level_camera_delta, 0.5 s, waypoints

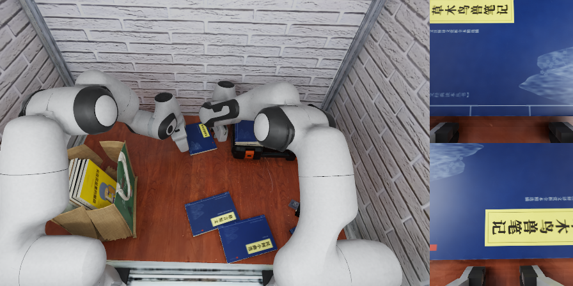R 20 879 782, -15 99 -5, -32 0 95, 29. L -131 879 728, 17 98 6, 32 0 -95, 78. Camera 891, 2 78 63, 100 -3 0

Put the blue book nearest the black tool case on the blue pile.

R501500501500500500501 L510498504500499501500
